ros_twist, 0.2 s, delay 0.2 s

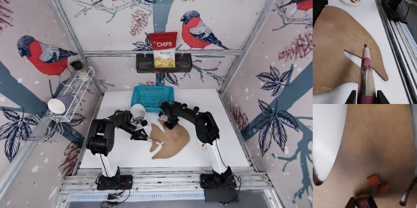R 354 -53 26, -2 -2 -100, 72 -69 0, 14. L 243 129 102, -29 -80 -52, -94 12 33, 24. Camera -118 60 891, 63 -1 -77, -1 -100 0

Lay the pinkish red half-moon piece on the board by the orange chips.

right_twist: {linear: {x: 0.002, y: 0.000, z: 0.000}, angular: {x: 0.03, y: 0.00, z: 0.00}}
right_gripper: {position: 0.029}
left_twist: {linear: {x: 0.000, y: 0.000, z: 0.000}, angular: {x: 0.00, y: 0.00, z: 0.00}}
left_gripper: {position: 0.000}
